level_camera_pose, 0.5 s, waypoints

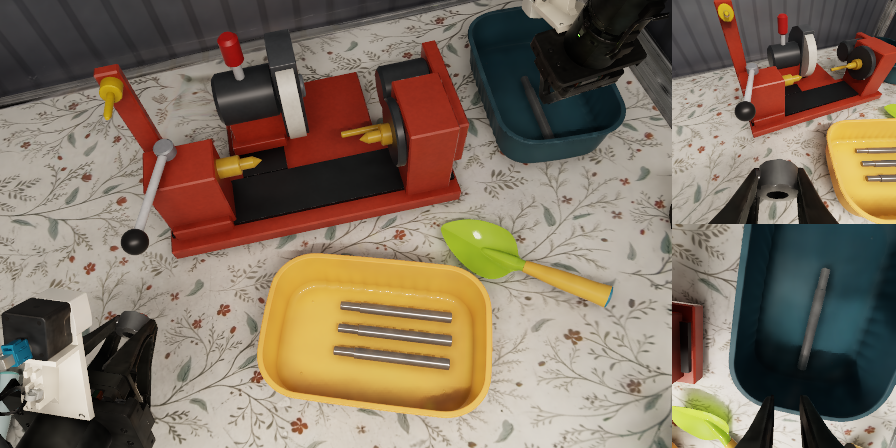R 226 507 445, -9 98 20, 94 2 33, 22. L -216 440 135, 15 37 92, 99 0 -16, 28. Camera 625, -7 88 47, 100 8 0
R557627361491598520594502533022 L446610284515537592599500484028

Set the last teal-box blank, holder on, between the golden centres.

R561630371496598520598500519028 L446610284515537592599500484015
